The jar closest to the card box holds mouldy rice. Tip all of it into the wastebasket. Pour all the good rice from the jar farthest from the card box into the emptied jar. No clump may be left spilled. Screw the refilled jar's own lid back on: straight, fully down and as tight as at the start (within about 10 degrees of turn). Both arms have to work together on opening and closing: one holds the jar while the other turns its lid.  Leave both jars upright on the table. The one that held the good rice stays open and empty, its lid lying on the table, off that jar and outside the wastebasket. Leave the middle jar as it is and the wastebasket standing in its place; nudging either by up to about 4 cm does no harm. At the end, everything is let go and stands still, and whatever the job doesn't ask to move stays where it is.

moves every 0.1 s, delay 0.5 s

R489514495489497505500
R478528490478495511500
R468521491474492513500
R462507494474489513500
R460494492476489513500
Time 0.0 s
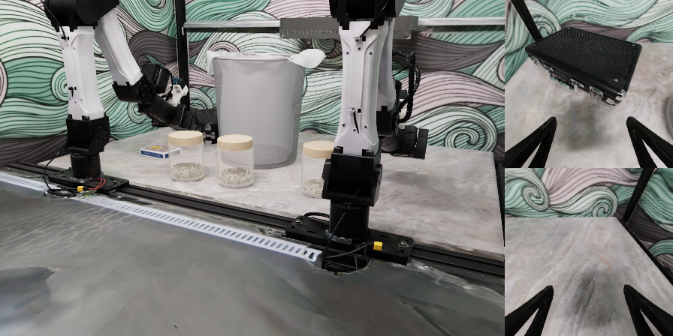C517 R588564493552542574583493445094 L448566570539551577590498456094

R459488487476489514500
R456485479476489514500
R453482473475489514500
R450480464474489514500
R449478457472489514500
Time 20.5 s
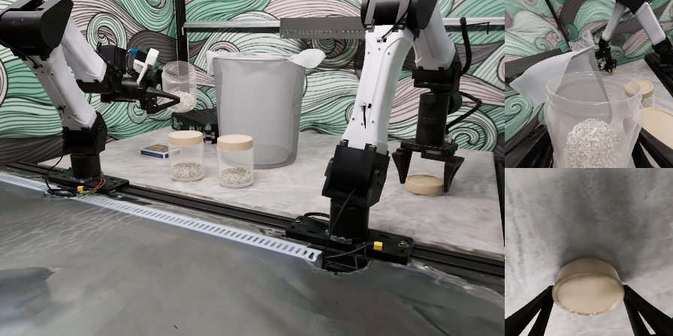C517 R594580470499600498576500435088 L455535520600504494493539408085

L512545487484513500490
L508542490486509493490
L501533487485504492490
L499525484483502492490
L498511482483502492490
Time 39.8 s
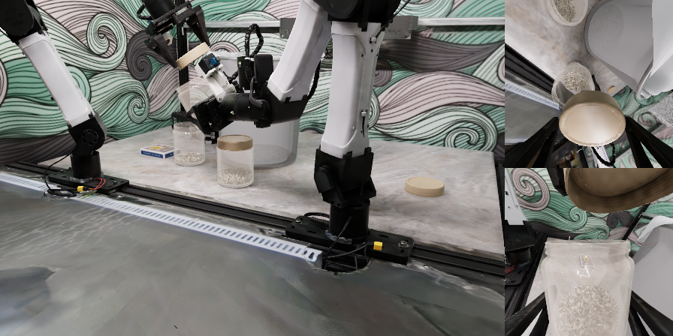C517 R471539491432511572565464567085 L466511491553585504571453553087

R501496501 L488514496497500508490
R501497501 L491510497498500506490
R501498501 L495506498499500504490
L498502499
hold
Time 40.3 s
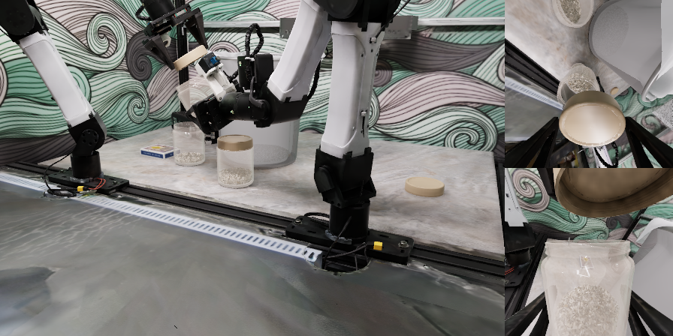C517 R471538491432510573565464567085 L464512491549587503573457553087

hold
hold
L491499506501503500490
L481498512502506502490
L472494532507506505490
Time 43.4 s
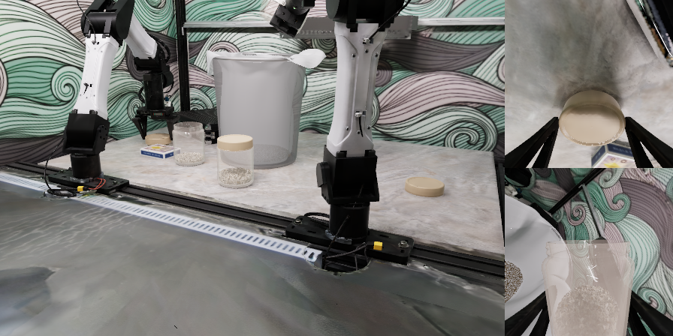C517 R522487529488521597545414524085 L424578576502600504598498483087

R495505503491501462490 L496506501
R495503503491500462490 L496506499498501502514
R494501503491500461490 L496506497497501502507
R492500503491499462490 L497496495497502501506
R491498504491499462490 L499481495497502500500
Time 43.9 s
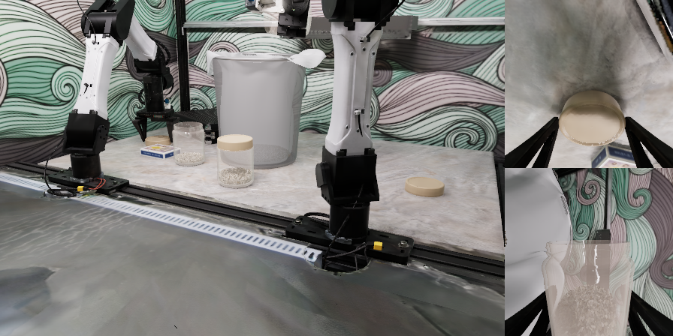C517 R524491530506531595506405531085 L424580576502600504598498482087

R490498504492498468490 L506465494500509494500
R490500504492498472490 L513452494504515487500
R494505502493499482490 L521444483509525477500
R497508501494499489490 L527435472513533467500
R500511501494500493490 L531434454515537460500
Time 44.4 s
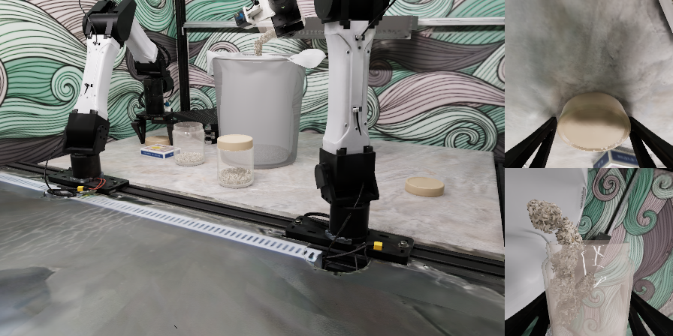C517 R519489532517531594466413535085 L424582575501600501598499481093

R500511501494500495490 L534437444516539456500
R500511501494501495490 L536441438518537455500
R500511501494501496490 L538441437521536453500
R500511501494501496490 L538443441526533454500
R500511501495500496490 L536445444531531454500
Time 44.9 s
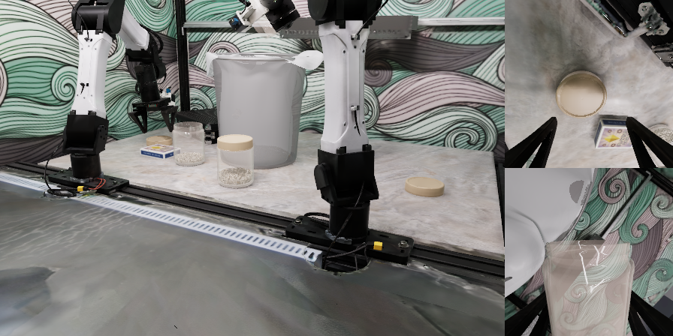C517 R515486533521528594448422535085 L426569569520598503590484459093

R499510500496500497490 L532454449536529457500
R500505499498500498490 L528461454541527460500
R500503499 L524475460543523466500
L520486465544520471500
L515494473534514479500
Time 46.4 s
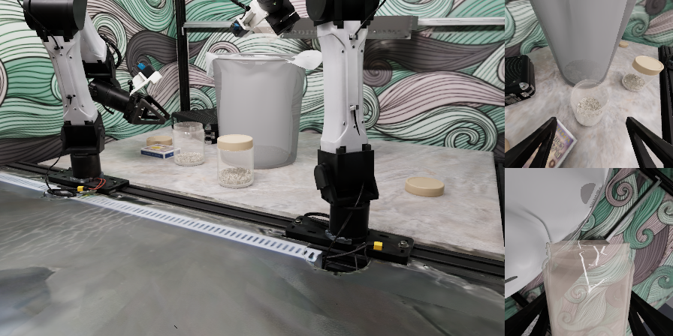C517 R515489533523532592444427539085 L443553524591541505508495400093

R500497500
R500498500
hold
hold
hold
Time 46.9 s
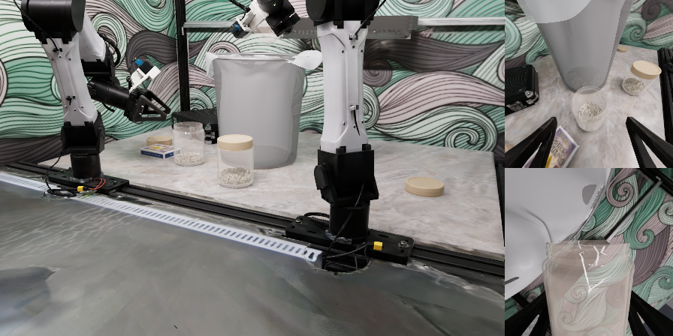C517 R515490533523532592444427539085 L443550524593536507507499400093

hold
hold
hold
hold
L500506511507499496500
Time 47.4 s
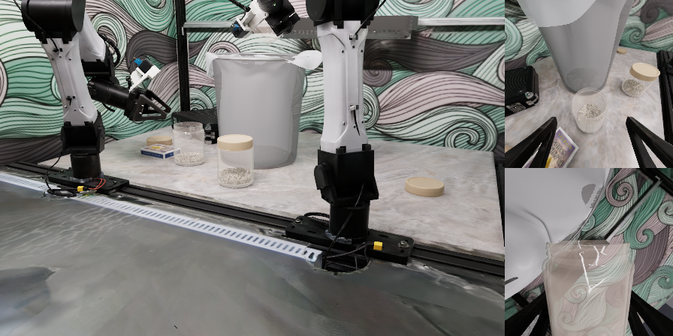C517 R515489533523532592444427539085 L444549524594534507507499400093

L500511520514498490500
L498524518516497484500
L496530513516496481500
L501530505512499481500
L507526499509503482500
L514518501506508488500
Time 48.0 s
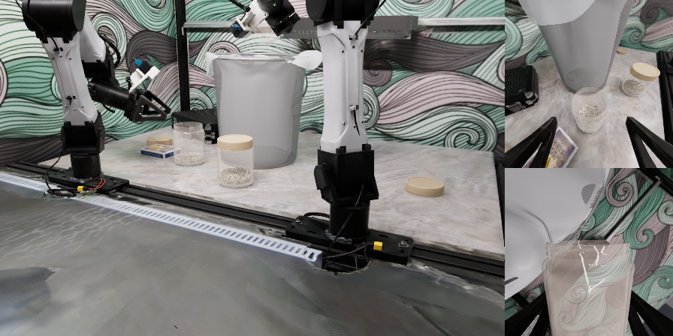C517 R515489533523532592444427539085 L444550524594533507508499400093

L518513502502511492500
L515504503504509496500
L508498506504505497500
L503495507504502498500
L502496505502501499500
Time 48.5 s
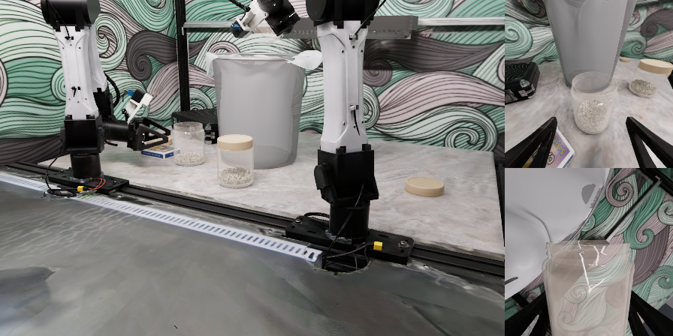C517 R515489533523532592444427539085 L443564525598515512513497401093

L502497503
L502497501
L502497501
L501498501
L501498501
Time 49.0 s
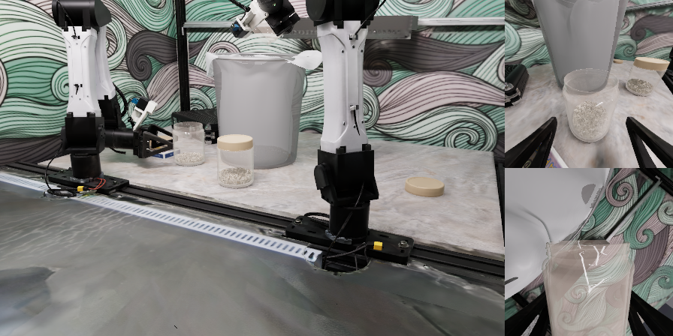C517 R515489533523532592444427539085 L447568525600509504504497400093

hold
hold
hold
hold
hold
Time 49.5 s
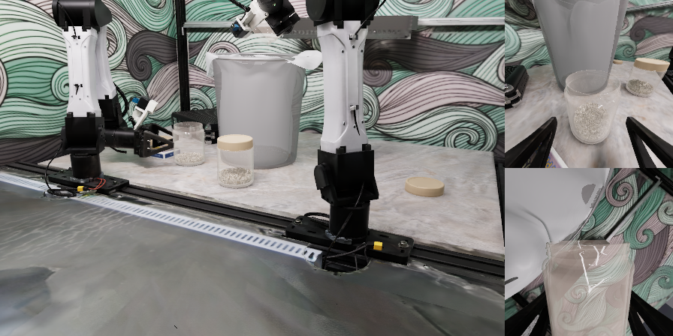C517 R515489533523532592444427539085 L448568525600508503503497400093

L500501498
R497503491497498508490 L505500498500504500500
R493506481494496516490 L509500497500507500500
R490506462490494528490 L514500498500509500500
R489504446488493537490 L515501500499510500500
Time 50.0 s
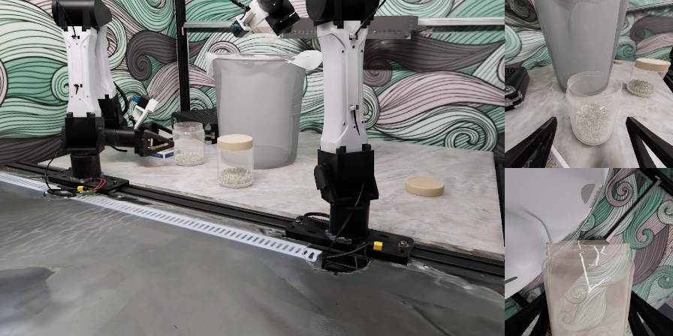C517 R515489533523532592444427539085 L448568526600508503503498400093

R489505431484495545490 L516502498498510500500
R487513424479496550490 L517503499498510500500
R485530424472497550490 L516503498498509500500
R484545427466498548490 L515503498498508500500
R482555431460500546490 L509503500498505500500
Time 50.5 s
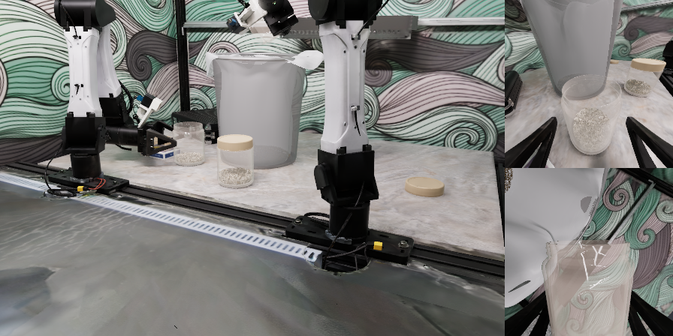C517 R514489528515538591455420540085 L451567525600508496496500400093

R480556432458502545490 L504503503
R478554433455504543490 L501503503
R478552433454505541490 L500503502
R477549434452506538490 L500503501499500500460
R477548434450507537490 L500503501499500500460
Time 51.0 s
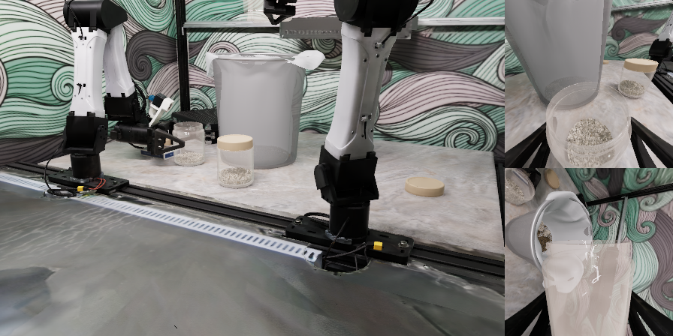C517 R511484503487549587499413549085 L457567524598508483483500401093

R477544435448507535490 L500504500497500501460
R477541435447508533490 L499505498495500503460
R477536437446508531490 L498498496494500508460
R476533437445508530490 L498491494493500512490
R479529442447508526490 L496481487496501516490
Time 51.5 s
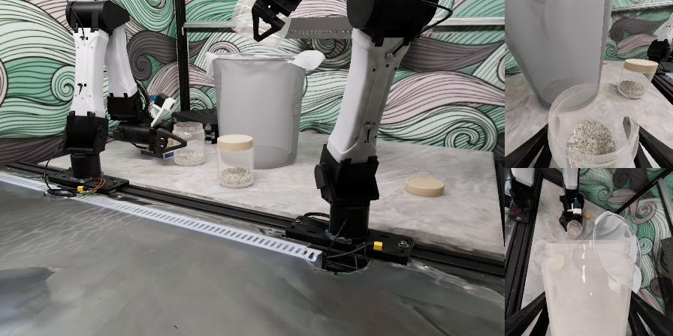C517 R505497480459569560542455579085 L458567525598508481481500402085

R481526446449508524490 L495472481499502518490
R486521457459506518490 L494473471502502518490
R490518465467504513490 L494479462503503518490
R492511474477501509490 L495489455503504520490
R494508479482500507490 L496497452501504523490
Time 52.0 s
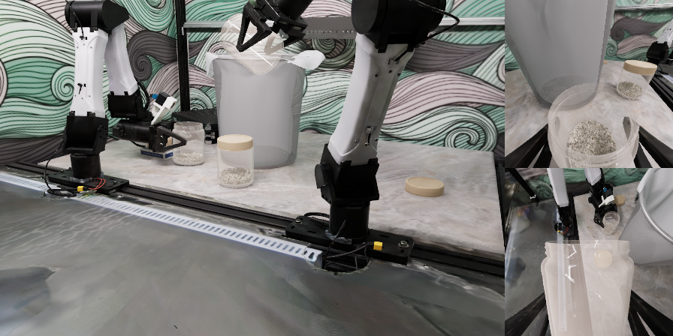C517 R499508462439574529557516580085 L458566524597512480481495402085

R495507481485499506490 L501495458505504524490
R496507482486498505490 L505491466510503524490
R496508482487498505490 L511483477514501520490
R496508482487497505490 L516476488518498517490
R497507484488498504490 L521465498521495510490
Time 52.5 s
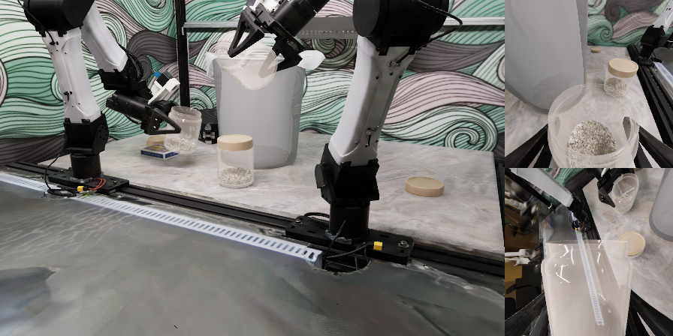C517 R497514454431571513560547565085 L457556512591534477475501403085

R497502488492498503490 L525458504524492505490
R497500493495498502490 L527454507526489499490
R498501496497499501490 L529449508527488494490
L531445511528485489490
L533439513529483484490
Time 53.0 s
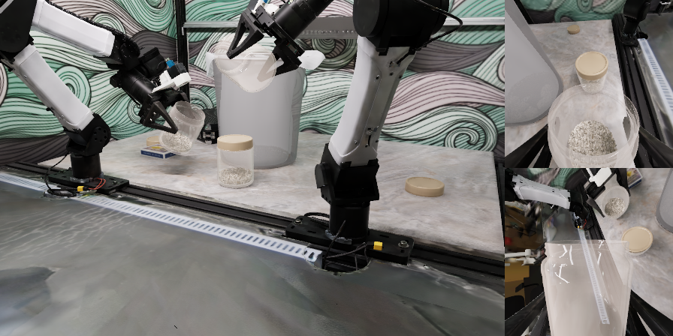C517 R496515452429570508559552562085 L461551494575560472460508409085

L533435515530481479490
L532431517530479475490
L528433517530479473490
L524433516529479471490
L520443509523484473490
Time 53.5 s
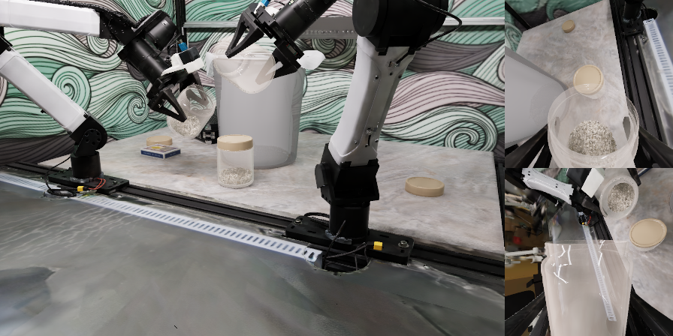C517 R495515449427568503557557559085 L468541487569571487454528416085

L516451503517488476490
L514457507510489479490
L512462512505489481490
L512465515502489482490
L511466514501490482490
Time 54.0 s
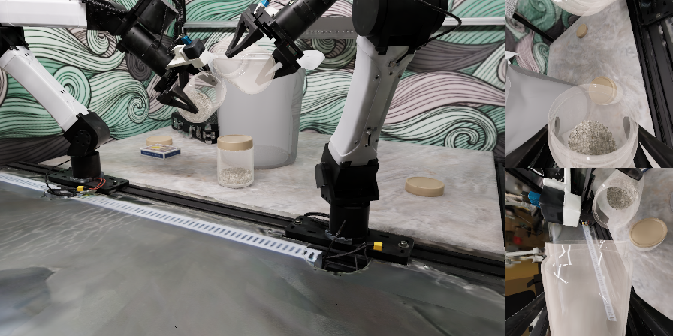C517 R495515449427568503557557559085 L474532482575565512460560430085

L511467512500491483490
L511467511500491483490
L510470509499493484490
L508473507499494486490
L507478504498496489490
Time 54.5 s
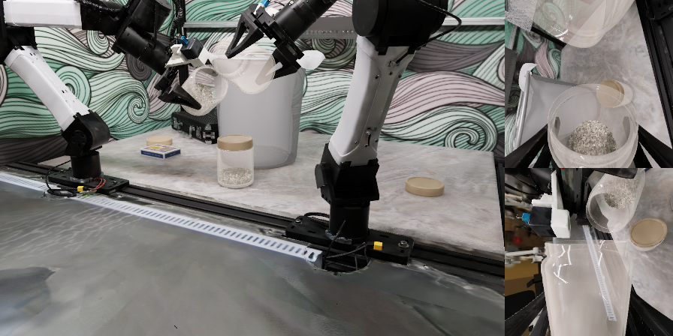C517 R495515449427568503557557559085 L475529480578559520464570438085

L506485502498498492490
L505491500499499495490
L503495499
L501498499
hold
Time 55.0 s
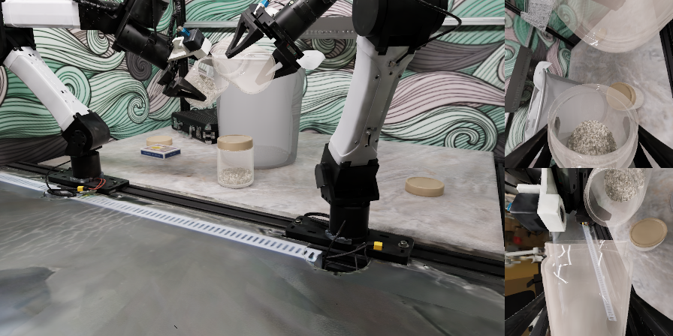C517 R495515449427568503557557559085 L477524482582552525473573438085

L500502499
L500502499
L500502499
L500502499
hold
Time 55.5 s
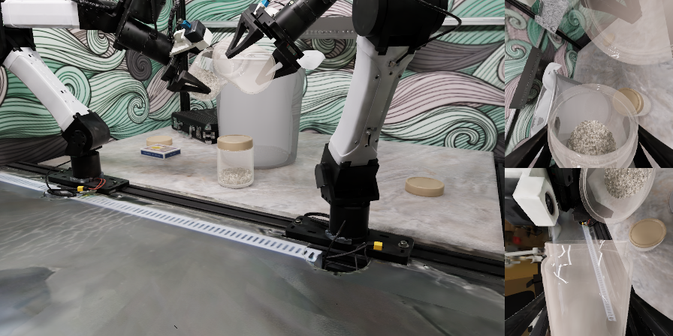C517 R495515449427569503557557559085 L478520483585546527481574436085

hold
L500502499
L500502499
R500500499 L503497494500499502490
R500500498 L506493490500498502490
R500500498 L509488487501498503490
R500499498499500501490 L509482487502498501490
R501499498 L506481492504498502490
R500498501499499502490 L507480492505499501490
R500497501498498502490 L504486498509499504490
R500497501497498502490 L502489503512499506490
R500494503498497504490 L502486505516500508490
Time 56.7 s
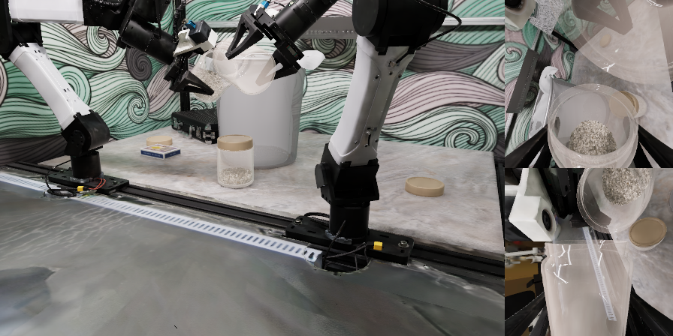C517 R496516449428569503557557559085 L481520479583549527477574437085

R501490503499496505490 L502484508519500509490
R502489504502494508490 L500486511523500512490
R502490504504493510490 L499488513525500514490
R502492504506492510490 L499489513526500515490
R501492503506492511490 L500489513526499514490
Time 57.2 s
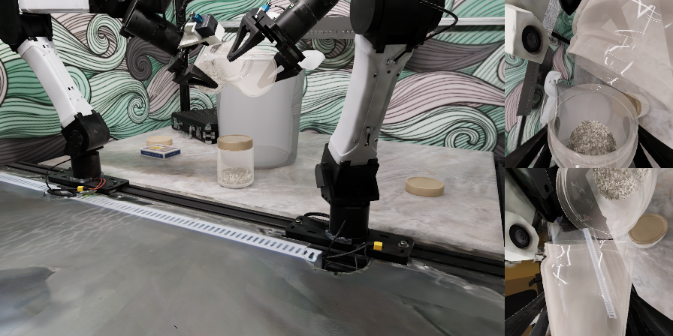C517 R496517449428570501558558557085 L483517477581550530475577441085

R501495503507492511490 L500489512527499514490
R501497504508492513490 L500489512527499515490
R501498504509492513490 L500489511527499515490
R500498506510492514490 L501488511527499515490
R499498508512493515490 L501488510527500514490
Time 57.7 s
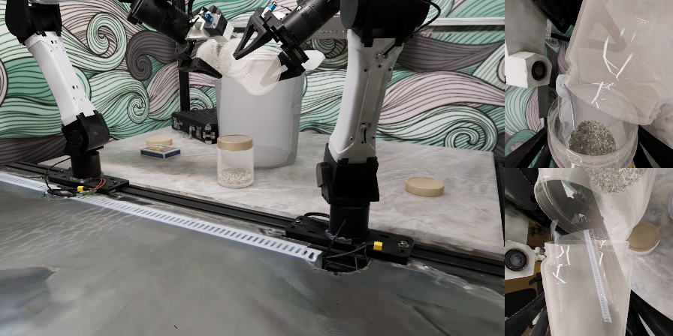C517 R498516454424565501552559561085 L486511478576551540464585461085

R498498509514493517490 L502487508526500514490
R497498509515494517490 L503488507525500513490
R497497509515495517490 L503488506524500513490
R496496509516495517490 L503490505524500512490
R496495510517495517490 L503490505523500512490
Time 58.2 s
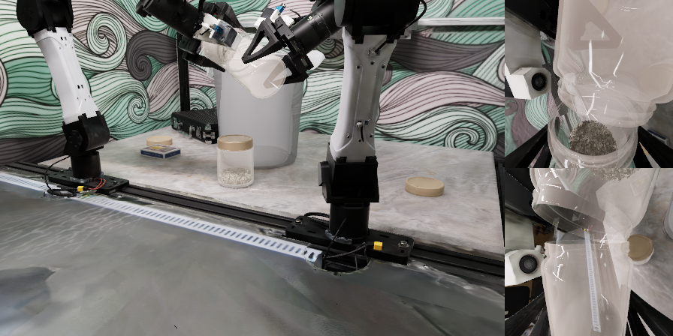C517 R501518457419559503544558569085 L489508480570549552453586482085

R496495510518495518490 L504490504523499512490
R496495511518495518490 L504490503523499512490
R496495510517495518490 L504492502522500511490
R496494509516496517490 L503494502521500511490
R496494506511497515490 L503496502517500510490
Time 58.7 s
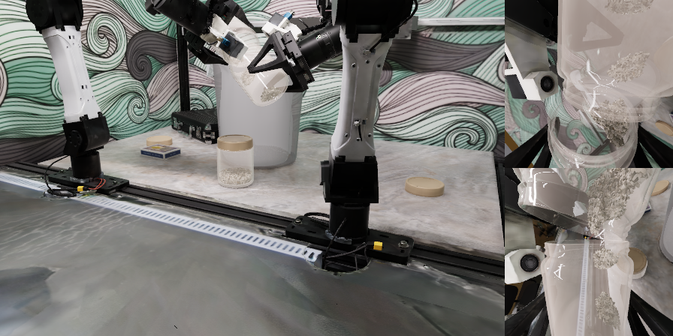C517 R502522462412546507533551580085 L492505481564543564440580506085

R497494504507498513490 L503497501515499509490
R497492502504498511490 L501497502511499507490
R497490500502499510490 L499498501508499505490
R497488498501499509490 L498498501506499504490
R497487497500500508490 L497498501505499503490
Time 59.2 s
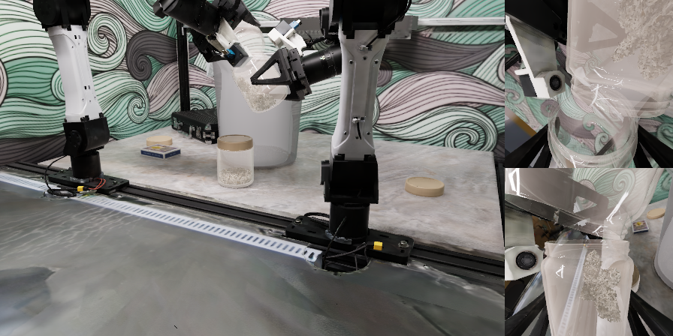C517 R502526466406533510523539589085 L495503482561536571433571522085

R497487497499500508490 L497499501505499504490
R497487497499500508490 L497499501505499504490
R498489497499500508490 L497500501505499504490
R498491498499500506490 L497502502504500504490
R499493498499500504490 L497503502503500504490
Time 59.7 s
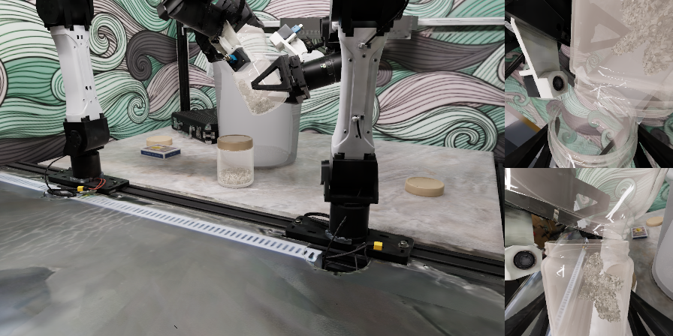C517 R502527467405529510520535591085 L496503482560533573430567526085

R499496499 L498504501502500503490
R499497500 L499504501
L500504500
L500504500
L500504500
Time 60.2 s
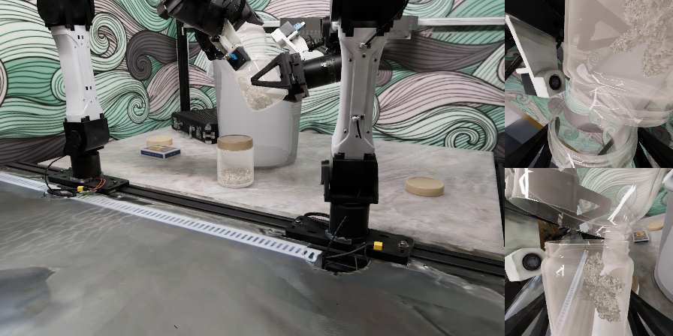C517 R502525467404524510518536591085 L496501482559531574430566528085

L500504499
L500504500
L500504500
L498500504499502503490
L495495509498504505490
L486490514489507504490
L477485518479510502490
L459482524468510498490
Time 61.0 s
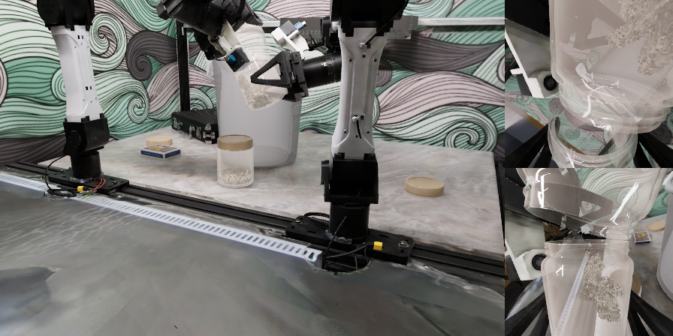C517 R502524467403523510518537591085 L495501482558531575429564529085

R501502500 L446479526460510495490
R501503499 L438488526460507494490
R501503499 L438499522462505495490
R501504499 L447515513466503498490
R501504499 L456529507469503501490
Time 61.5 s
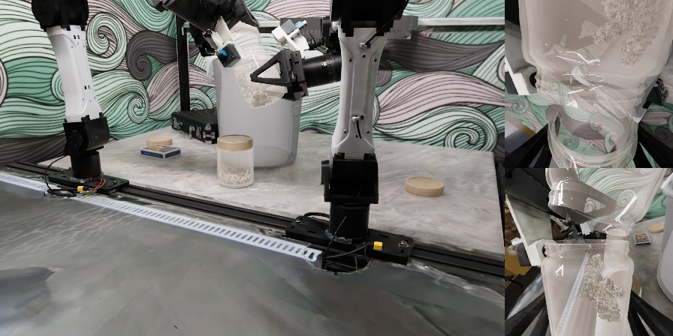C517 R501524467403521510517537591085 L492501486560542568426562526085

R501504499 L468539501471502502490
R500504499 L475541498472501501490
R501504500 L483540496471500498490
R501503500 L488538497471499495490
R500502500 L495538498470497491490
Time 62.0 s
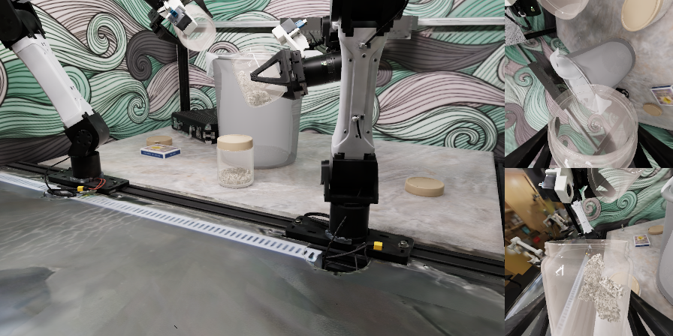C517 R501523467403521510517536592085 L466500502560565547429570494085

L501538498469497488490
L509535500467495482490
L516532505466493477490
L522527511466492470490
L525521515466490465490
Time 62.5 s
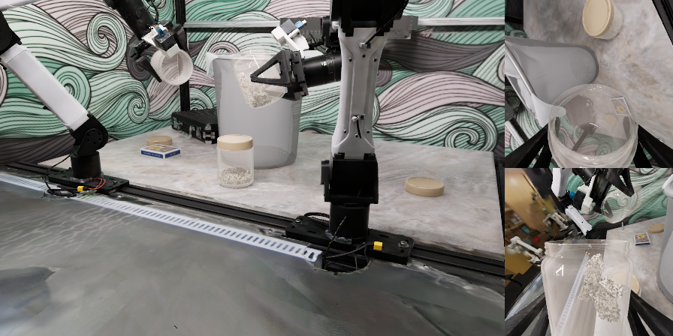C517 R502524467403522510517536592085 L453519507548583530426556464085

L529511519468490460490
L530502522470489456490
L532492525472490453490
L531486527472490451490
L529485526475493453490
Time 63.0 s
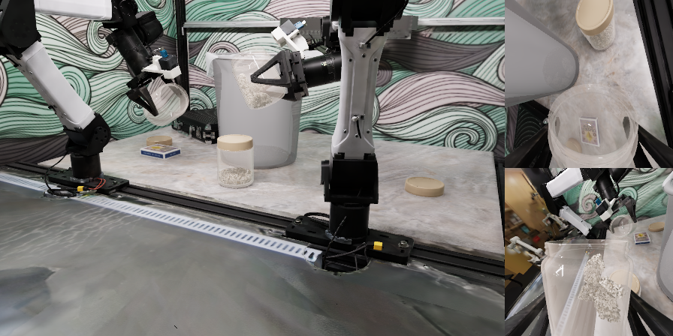C517 R502524467403523510518537591085 L448542511551586501441536428085

L526484526478495455490
L520492519485497462490
L513500513490497468490
L507503505493497475490
L503502503494498480490
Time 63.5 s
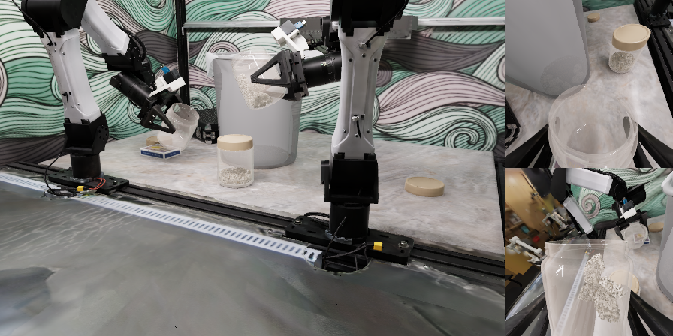C517 R502524467403523510518537591085 L454557521582555481470513406085

L502497502495498484490
L500501500494498490490
L499500499496498494490
L498499500496499496490
L498499500496499498490
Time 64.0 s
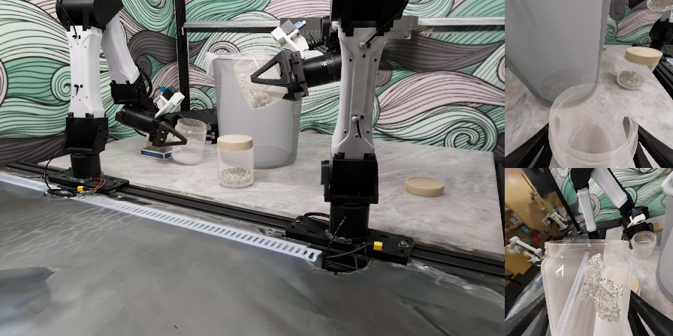C517 R502524467403523510518537591085 L459566525594526478477502403085

L498499500496499499490
L498499500497499499490
L498499500497499499490
L499499500497499499490
L499499500497499500490
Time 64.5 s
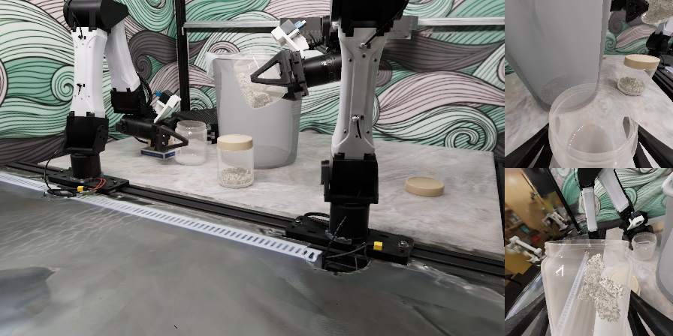C517 R502524467403523510518536591085 L460566525596515478478501403085

hold
hold
L500499500498500500514
L500499499499500500509
L500499499499500500509
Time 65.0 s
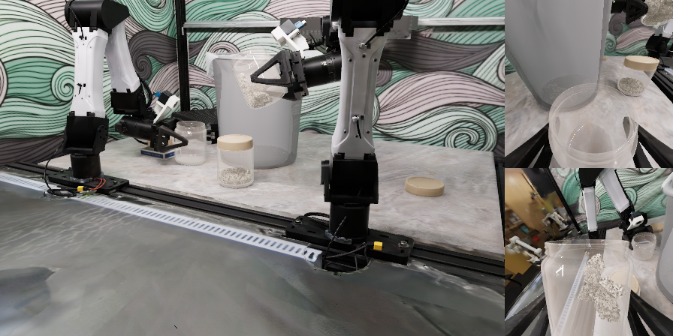C517 R502524467403523510518536591085 L459566525597514478478501402085

hold
hold
hold
hold
L500499499
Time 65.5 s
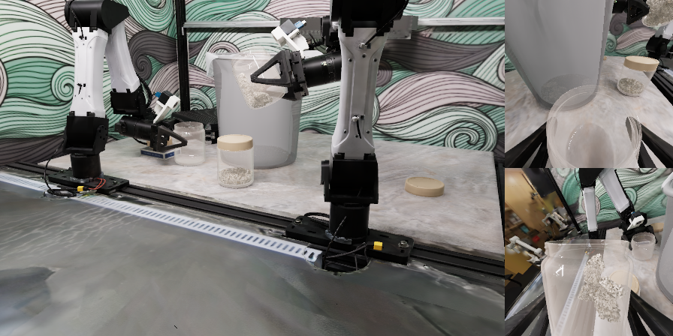C517 R502524467403523510518536591085 L459567525597515478478499402092

L492496499498496501500
L484493499497492502500
L474487497495487505500
L470483495493484507500
L471473491491485511500
L475466489488487514500
L479465497480487518500
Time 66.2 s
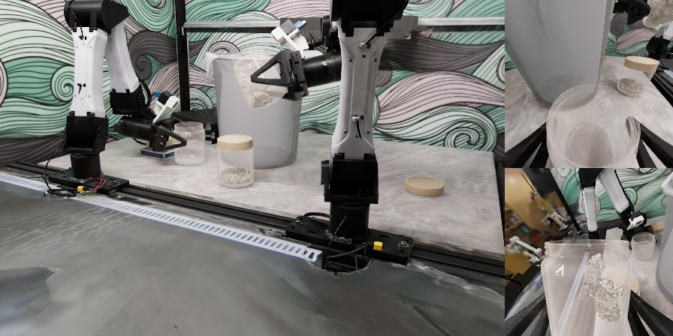C517 R502524467403523510518536591085 L458566525597515480481497402093

L481467507472486520500
L481481523465483525500
L479493532460480529500
L475507536461477534500
L471517538464475538500
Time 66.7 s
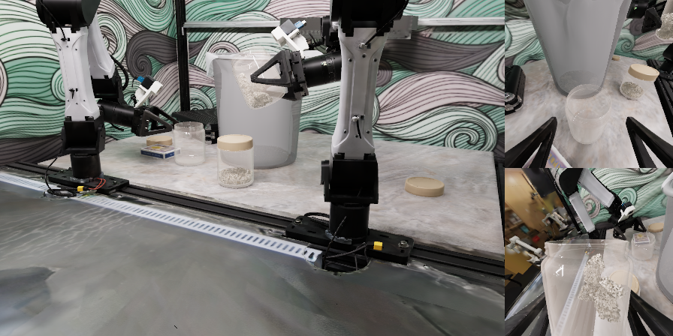C517 R502524467403523510518536591085 L447556524597524500502492400093

L467524539469473541500
L465526541473472543500
L462527544478470544500
L460526547482469545500
L460525546486467544500
